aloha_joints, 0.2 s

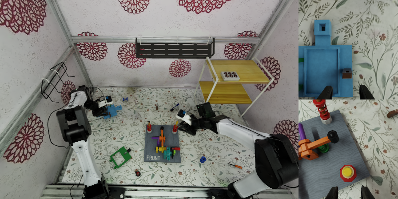R joints 19 94 56 -20 -32 -38, 335 -99 107, 27 63 -73, 91 -40 -1, 33. L joints 20 133 111 -66 29 86, 459 384 70, 20 -44 -87, -92 -39 -1, 33. Camera -74 76 833, 65 2 -76, 2 -100 -1
[0.347, 2.326, 1.932, -1.144, 0.502, 1.501, 0.36, 0.329, 1.637, 0.969, -0.346, -0.552, -0.655, 0.35]

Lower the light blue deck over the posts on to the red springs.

[0.329, 2.325, 1.864, -1.052, 0.506, 1.466, 0.35, 0.329, 1.637, 0.969, -0.346, -0.552, -0.655, 0.35]
